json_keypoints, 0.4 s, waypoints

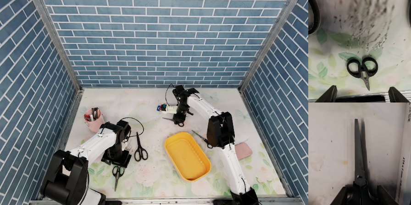R 468 -83 15, 3 15 -99, 96 -27 -1, 38. L 179 234 61, -18 4 -98, -26 -97 1, 70. Camera -118 78 887, 64 -2 -77, -1 -100 2
{"right": {"points": [464.6, -101.6, 133.5, 440.8, -75.5, 15.2, 496.2, -91.3, 14.6]}, "left": {"points": [200.6, 229.2, 179.4, 167.3, 190.8, 61.8, 190.8, 277.8, 61.2]}}

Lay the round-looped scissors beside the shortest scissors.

{"right": {"points": [463.6, -98.7, 128.8, 445.2, -74.2, 10.5, 489.9, -86.5, 10.0]}, "left": {"points": [201.0, 229.2, 178.2, 166.9, 190.4, 60.7, 190.6, 278.4, 60.1]}}
